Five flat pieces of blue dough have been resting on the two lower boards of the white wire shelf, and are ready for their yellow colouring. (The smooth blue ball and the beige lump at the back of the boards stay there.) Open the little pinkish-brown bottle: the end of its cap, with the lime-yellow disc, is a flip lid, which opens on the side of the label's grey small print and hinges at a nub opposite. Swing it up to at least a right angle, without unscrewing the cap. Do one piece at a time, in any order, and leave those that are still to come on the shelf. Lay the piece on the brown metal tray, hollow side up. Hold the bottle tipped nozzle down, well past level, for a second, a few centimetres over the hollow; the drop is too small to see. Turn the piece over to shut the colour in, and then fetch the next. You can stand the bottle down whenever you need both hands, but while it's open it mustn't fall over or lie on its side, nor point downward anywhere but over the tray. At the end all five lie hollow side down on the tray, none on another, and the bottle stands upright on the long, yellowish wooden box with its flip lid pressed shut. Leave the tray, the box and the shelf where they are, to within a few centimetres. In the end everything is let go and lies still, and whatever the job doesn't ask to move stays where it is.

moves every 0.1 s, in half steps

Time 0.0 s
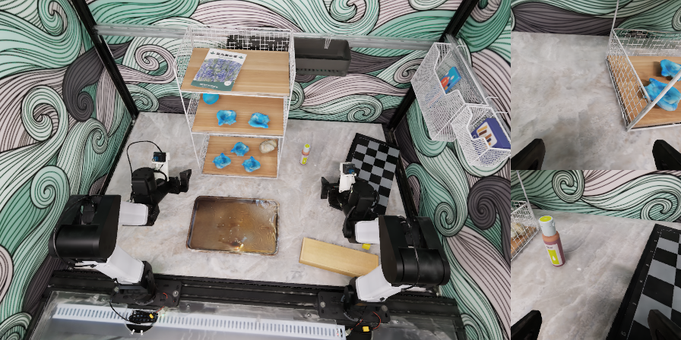C556 R570699378494534594600497508092 L430702387525539589597487478092

R479508519502502500492
R457514539506504502492
R461512539506504502495
R459500549510508503487
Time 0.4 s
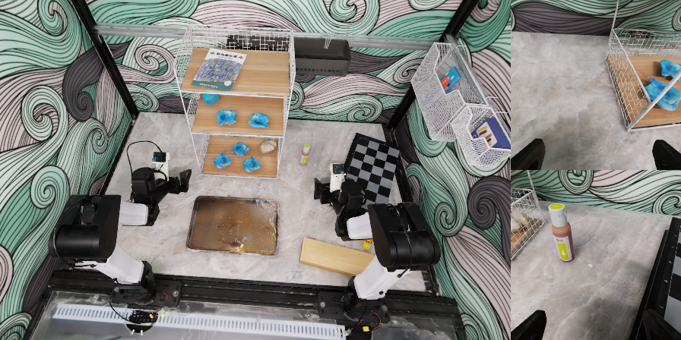C556 R564704381492537593599496510084 L430702387525539589597487478092

R460488559516514505488
R448492568516514505494
R457496553514512505500
R473494544512514505487
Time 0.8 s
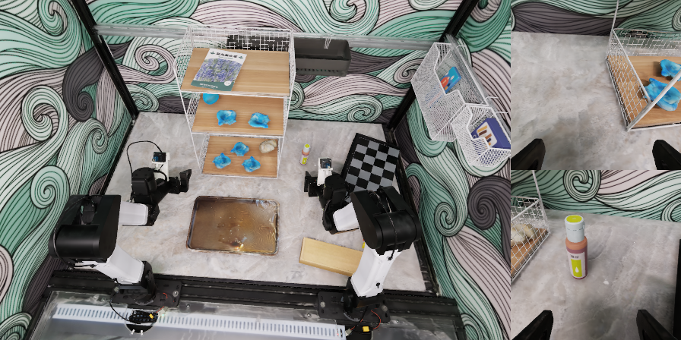C556 R556706389494533594600496507072 L430702387525539589597487478092

R481492539512514505487
R474496538510510505493
R476498532510508505500
R482500527508508505500
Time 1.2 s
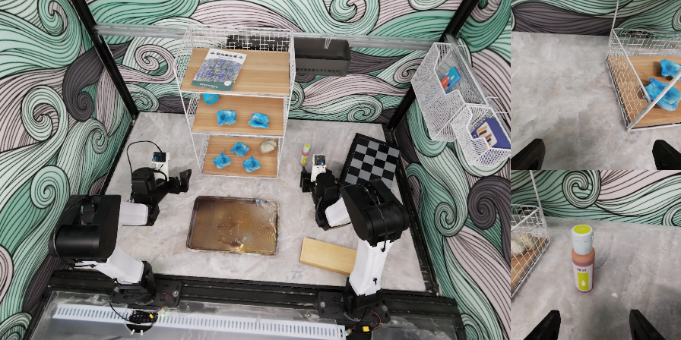C556 R552706394498530596600497503060 L430702387525539589597487478092

R486498523506508506500
R485496521506506506500
R485496519506506504500
R483500519506504504500
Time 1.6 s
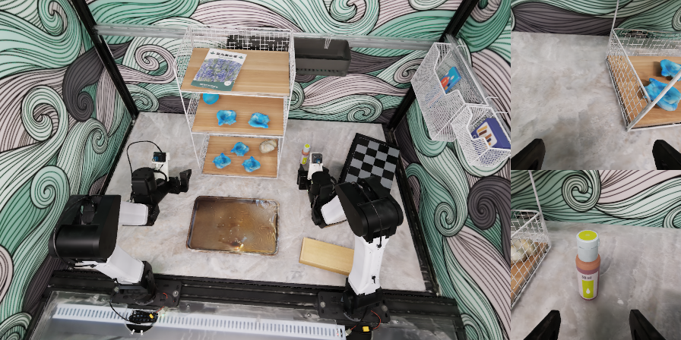C556 R550706396500527596600497501060 L430702387525539589597487478092

R483502519504504504500
R487500515504504504500
R493498511504504504500
R494498506
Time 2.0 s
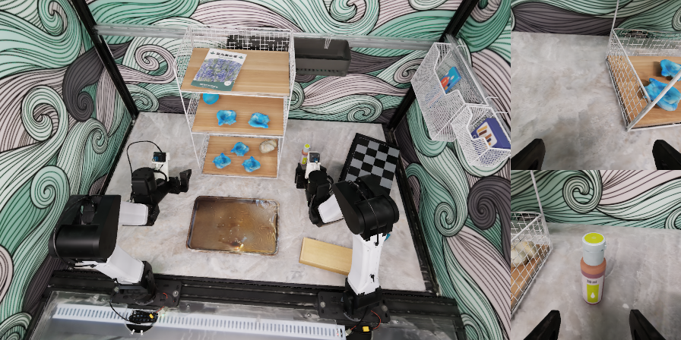C556 R549707398500527596600497500060 L430702387525539589597487478092

R496500506
R494500506
R494500506
R496500504
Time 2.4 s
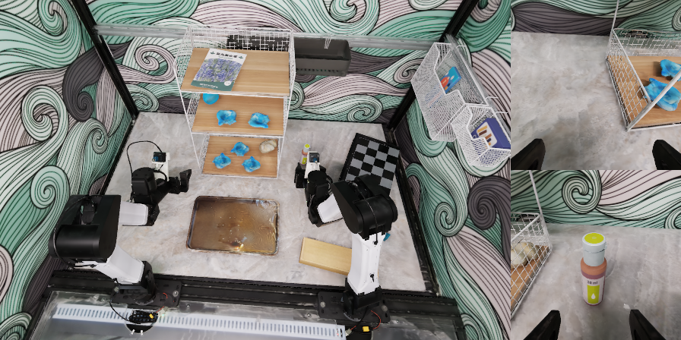C556 R548707398501526597600498499060 L430702387525539589597487478092

R498498502
hold
hold
hold
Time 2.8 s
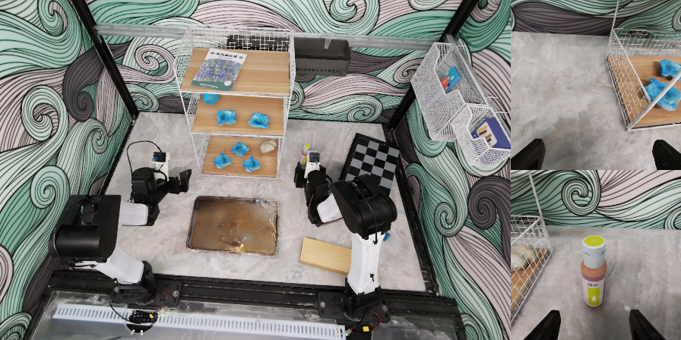C556 R548707399501525597600499499060 L430702387525539589597487478092

hold
hold
R499504520 L500500500500500500460
R499506540 L500500500500500500460
R500508558 L500500500500500500460
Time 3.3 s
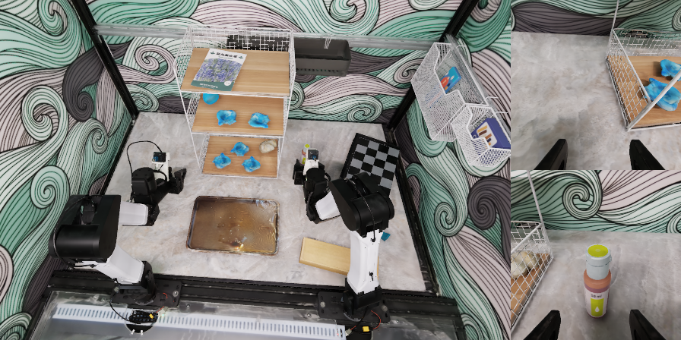C556 R547706403501523597600500499060 L430702387525539589597487478048

R502516562 L500500500500500500460
R506522554492498499500 L500500500500500500460
R511526547490500497500 L500500500500500500476
R512524531490498497500 L500500500500500500494
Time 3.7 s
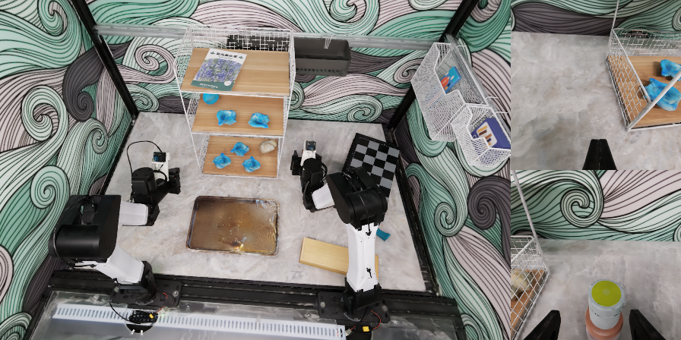C556 R546706412502522598600500498060 L430702387525539589597487478000

R510524523490498497500
R509522509490498497500
R510520505492498497500
R510518499492498497460
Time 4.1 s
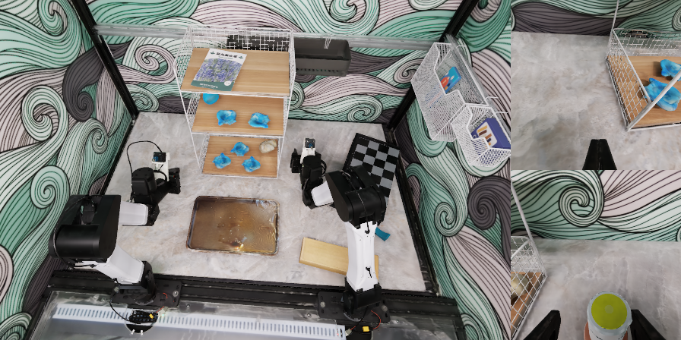C556 R546707415502523597600500498050 L430702387525539588597487478000

R510516499494498496460
R510516499494498496460
R510516499494498496472
R508516499494498496472
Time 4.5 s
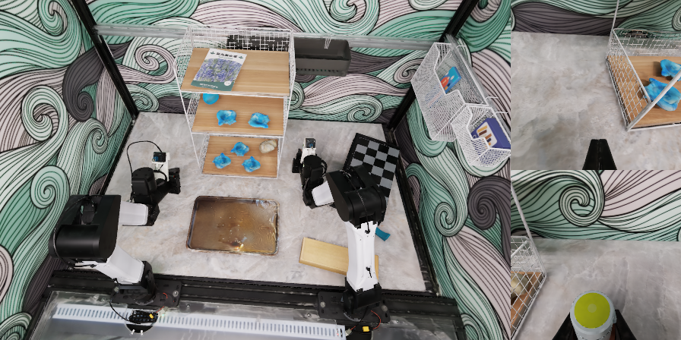C556 R547707415501523597600501499028 L430702387525539588597487478000

R508514499494500496472
R506502496494500496490
R503492492494500496490
R503490492494500496490
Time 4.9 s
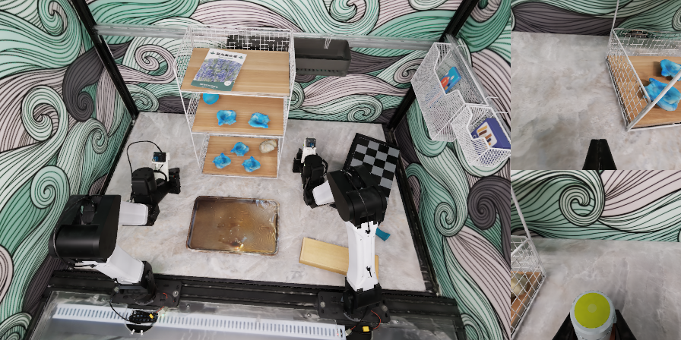C556 R547707415501523597600500499028 L430702387525539588597487478000

R503482490
R503476490
R503470490
R501464490
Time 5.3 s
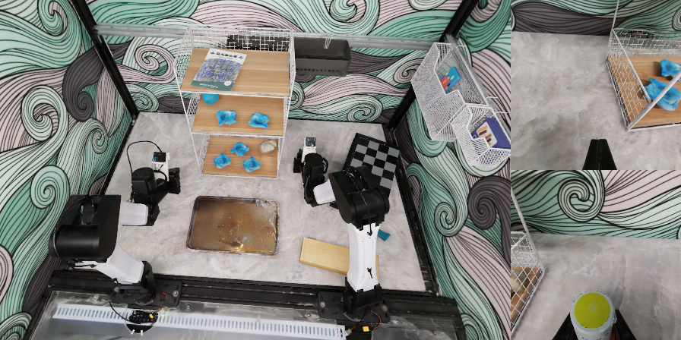C556 R547707414501528596600498499028 L430702387525539588597487478000

R501458490
R501454490
R499452492508500501490
R500452496510500503490
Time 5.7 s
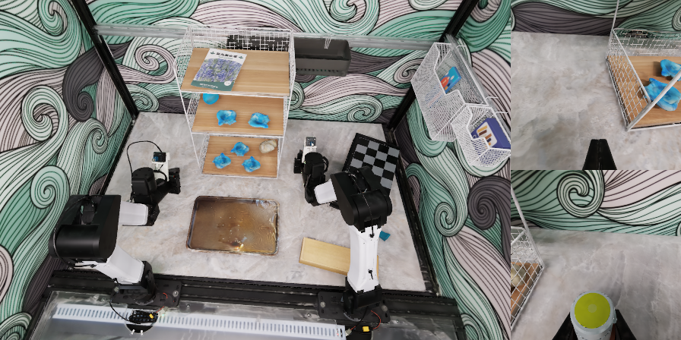C556 R548707413501531595600498500028 L430702387525539588597487478000

R500452498512500503490
R498452498512500503490
R500452498512500503490
R500452498512502503490
R498456500512500503490
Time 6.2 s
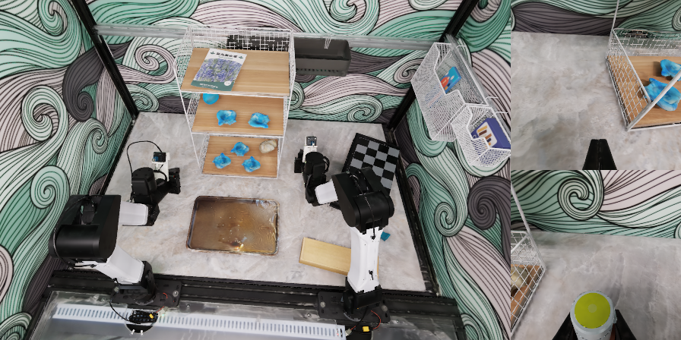C556 R548705413501530595600498500028 L430702387525539588597487478000

R498466502510500503490
R496482502506500502490
R498494500
hold
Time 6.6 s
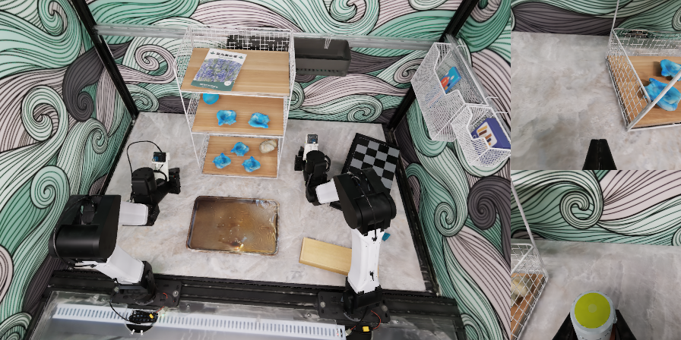C556 R548701413501526596600499499028 L430702387525539588597487478000

hold
hold
hold
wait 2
R492494474500486500490
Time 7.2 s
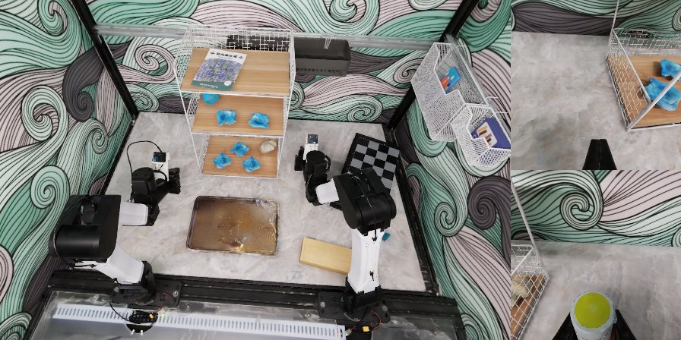C556 R548701413501526597600499500028 L430702387525539588597487478000

R486490447500472500490
R477482423500458500490
R475470422504450502490
R477472449506460502490
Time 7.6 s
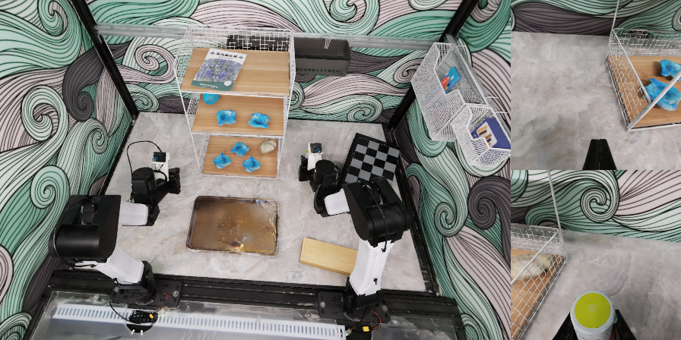C556 R547699401485527595599500516028 L430702387525539588597487478000

R470476446504456502490 L521492485500512498500
R466484436502452500490 L542482467502524498500
R472492444500460500490 L542482467502524498500
R472488444502458500490 L557472458504532496500
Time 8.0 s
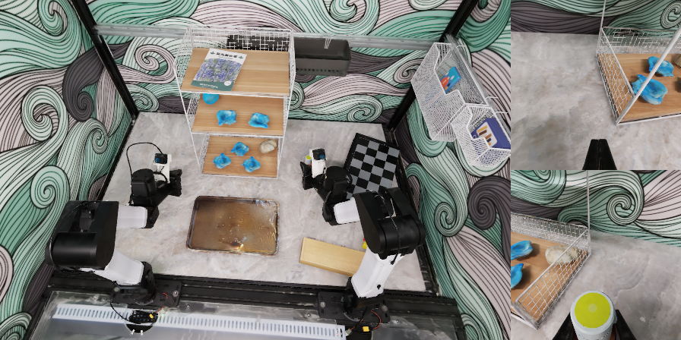C556 R544696392467525591594500534028 L433700384531539587595486473000

R468488438502456500490 L567472451502540496500
R474494438500460498490 L565476452502538496500
R472490436500456498490 L572474445502542496500
R467496432498454498490 L576478441500544496500
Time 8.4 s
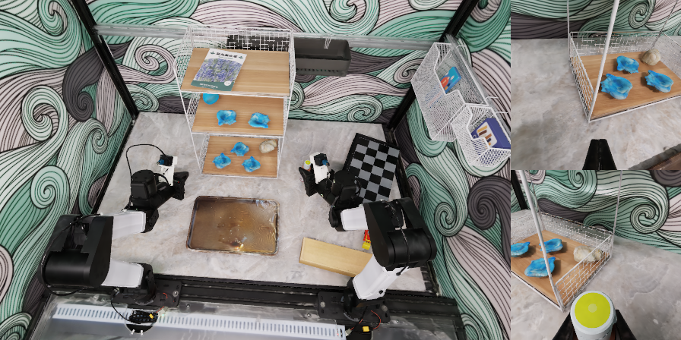C556 R541691383451522584586499550028 L442696378545537581589484457000

R472508436494458498490 L568482443500540496500
R467512430492456499490 L570478441502542496500
R463512428490452499490 L572480437500544496500
R467514434490458499490 L564482442500542498500
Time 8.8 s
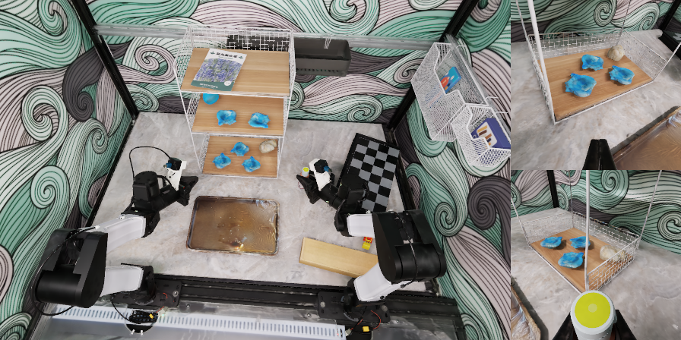C556 R538689376438521575577498564028 L450693372558536573581483444000

R465512432490456499490 L566478439500544496500
R461516428490454499490 L570474439502544496500
R466518436488458499490 L564472446502540496500
R462518434488456499490 L566464445506542496500
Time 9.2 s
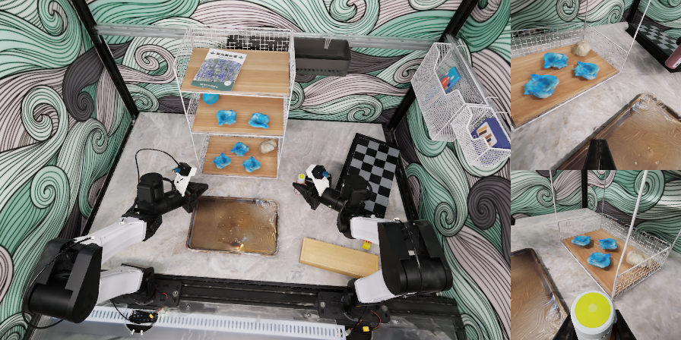C556 R532687366423521560561496579028 L461691363573536559567481428000

R457518433488454499490 L568458445506544494500
R460514443488460499490 L563458452506540494500
R452510445490458499490 L565456448508542493500
R444504446492454501490 L566454445508542493500
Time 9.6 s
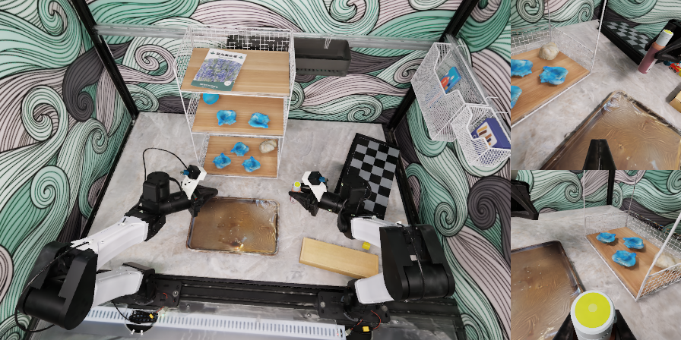C556 R527688359415524546547497588028 L470687356583534544553479418000

R445502452492456501490 L559458450508540493500
R439504454492454501490 L561454448507540491500
R433508456490454501490 L562452444505542492500
R439512462488458501490 L559456448505540492500
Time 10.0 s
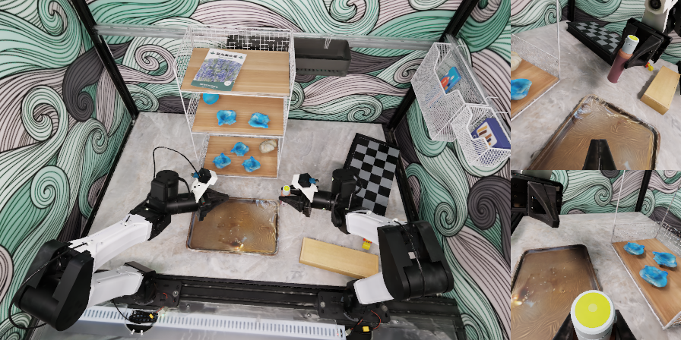C556 R518686354407523528528495596028 L480683348591531529536479409000

R435518462486458501490 L563456448505540492500
R433520462486456499490 L564462446506540494500
R438518466488458499490 L561470450504538494500
R435516464488458499490 L560478462504530494500
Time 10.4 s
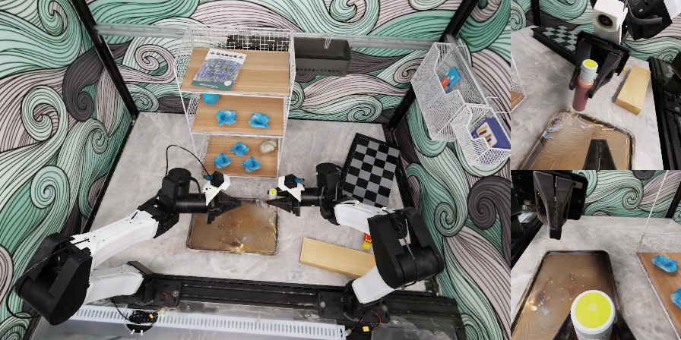C556 R509687351404524512511495599028 L488679342595529514520480404000

R439516462486460499490 L555486476504520496500
R441518462484460499490 L553486484504516496500
R462518468484470499490 L538478495508508493500
R482518475484480499490 L535476508507502491500
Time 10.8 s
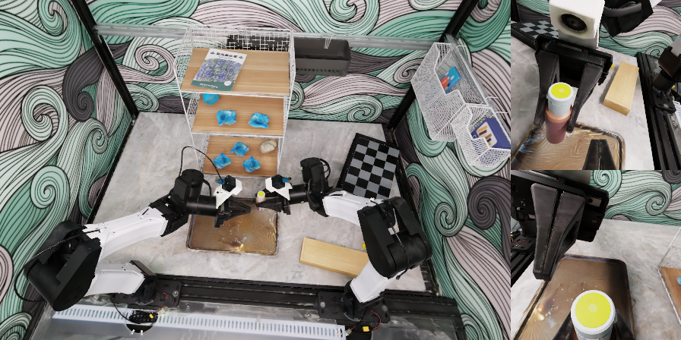C556 R500687348403524496495494600028 L496681337595530504511478403000

R495518478484488499490 L533480510507500491500
R497516482484490499490 L537484510506500494500
R497514484486492499490 L527480510508500493500
R495514484486492499490 L525474510508500493500
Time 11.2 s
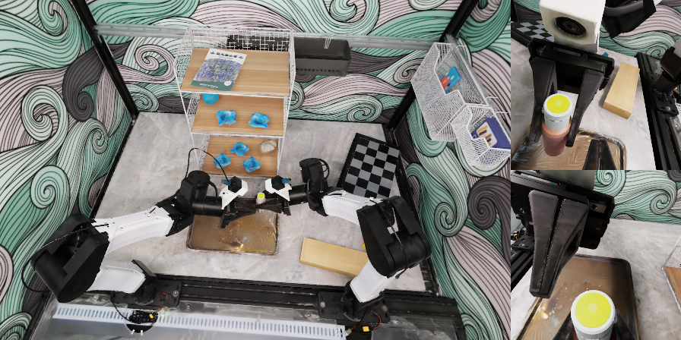C556 R500687347403525494493496600028 L499682338595530504511478403000

R495512488488492499490 L523476510508500493500
R497508490490494501490 L527480508506500494500
R500502496494498500490 L526484506506500494500
L527482508506500494500
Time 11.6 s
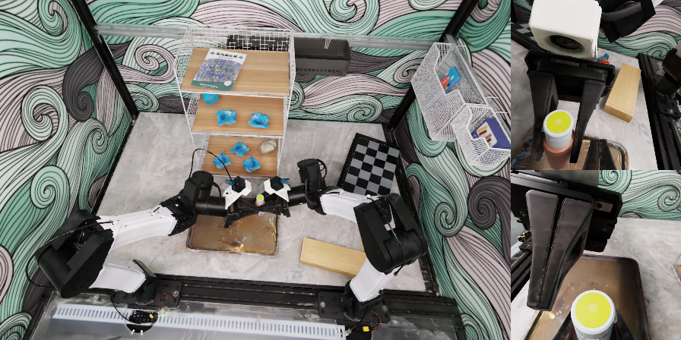C556 R499689346403524490490500599028 L502683338595530504511478403000

L523480509508500493500
L519476509508500493500
L513476507506500494500
L511476507506502494500
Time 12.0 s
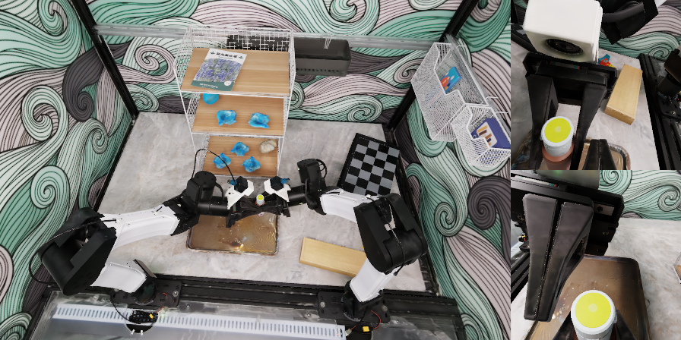C556 R499689346403524490490500599028 L503683338595530505511479403000

L510478505506502494500
L510478505506502494500
L508482503504502494500
L506488500
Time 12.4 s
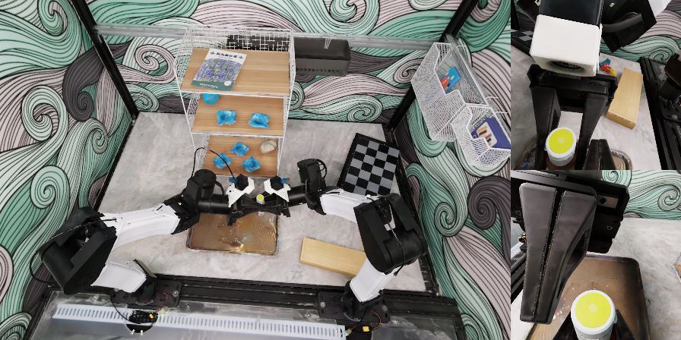C556 R499689346403524490490501599028 L504680339596528505511481402000

L504494498
L502498496
hold
hold
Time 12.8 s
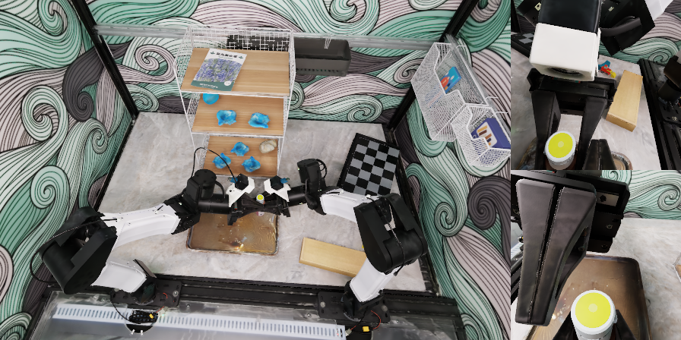C556 R499689346403524490490501599028 L505680339596527505511481402000

L500504506
L501506516
L500506528
L496500534
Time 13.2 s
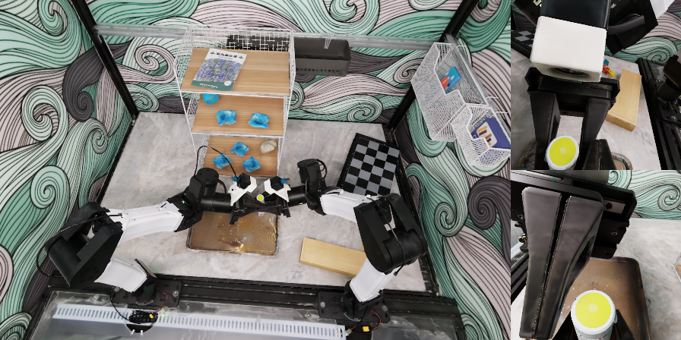C556 R499689346403524490490501599028 L506681340596527503509479403000

L492496527
L493496517
L493496513
L493496513
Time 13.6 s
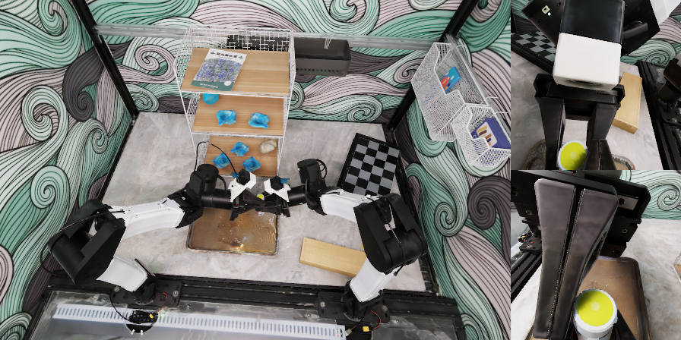C556 R499689346403524490490501600028 L506679342597526502508479402000

L491494513
L491494513
L491492515
L489492515
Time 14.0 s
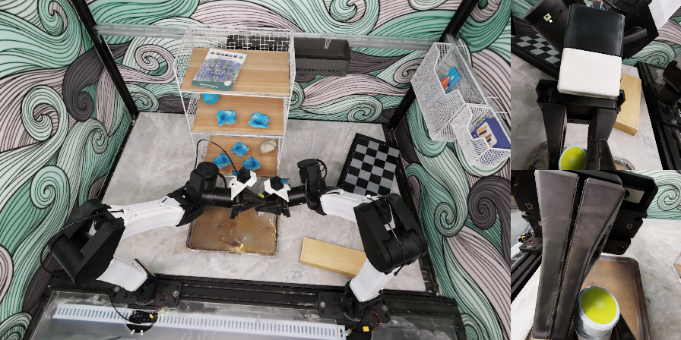C556 R499689346403524490490501600028 L506678343597526502507479402000

L489490517
L487492519500494504500
L488494523500494504500
L486498527502494504500
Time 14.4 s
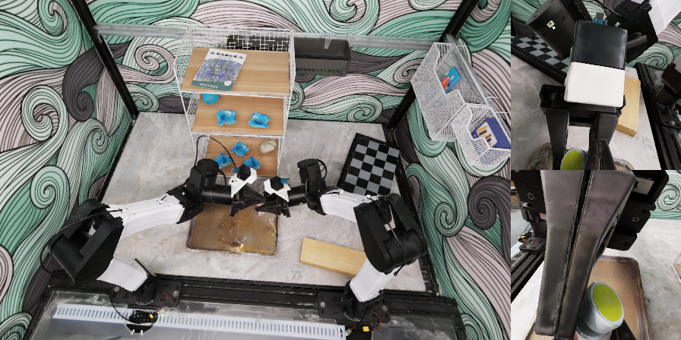C556 R499689346403524490490501600028 L506676344597525501507479402000

L486498529502494504500
L486502527502494504500
L488506523500496504500
L489510519498498504500
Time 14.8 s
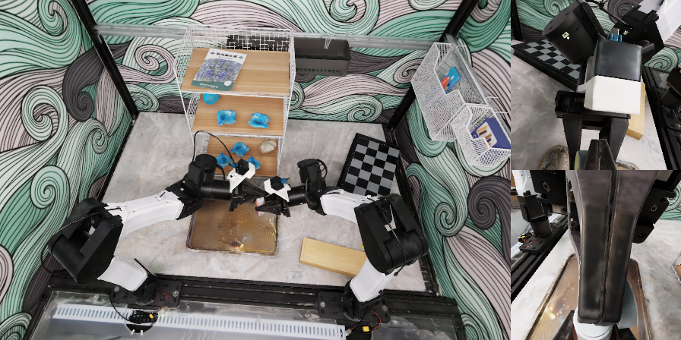C556 R499688346403524490490500600028 L505674347597525503508481402000

L491510515
L491510511
L490510507
L492510505
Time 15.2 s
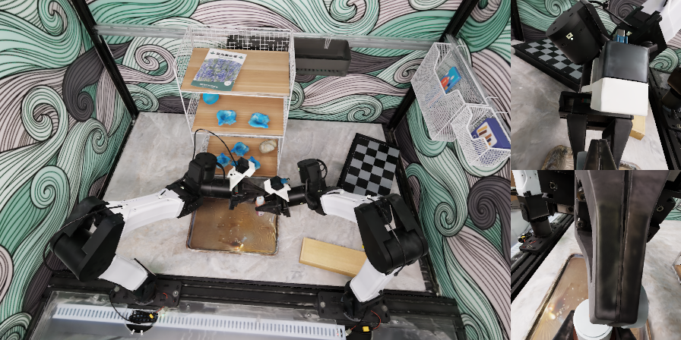C556 R499689346403524490490500600028 L505674348597525503508480402000

L492510505
L492510505
L492510505
L494508504
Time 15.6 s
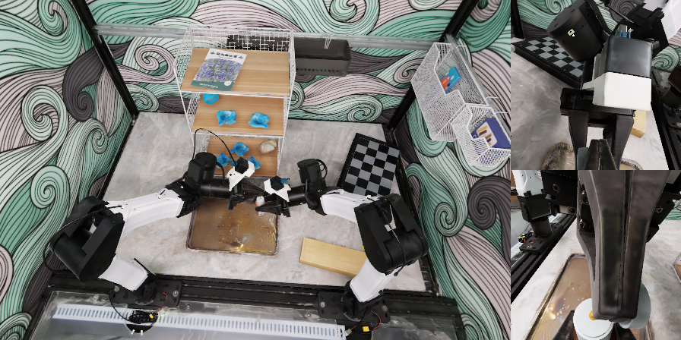C556 R499689346403524490490501600028 L505675349597526503509480402000

L496504502
hold
hold
hold
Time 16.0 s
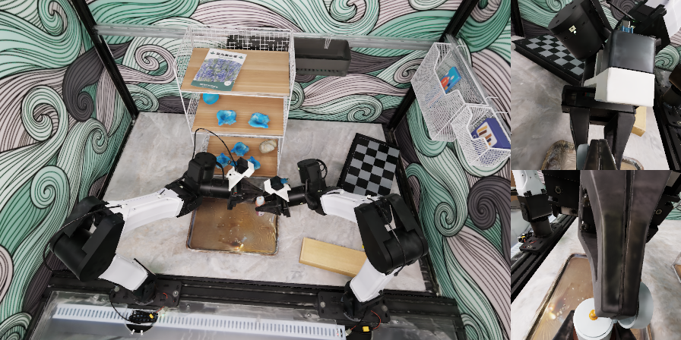C556 R499689346403524490490501600028 L504676349596527503509480403000

hold
L502482494
L501466486
L479454479
L452442473
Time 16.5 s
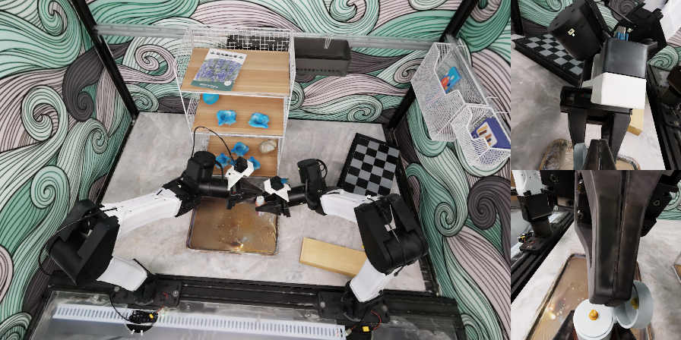C556 R499689346403524490490501600028 L503673348596527504510479403000

L454446497509490509514
L463462521514484523507
L481478539516478535507
L481488549519472541500
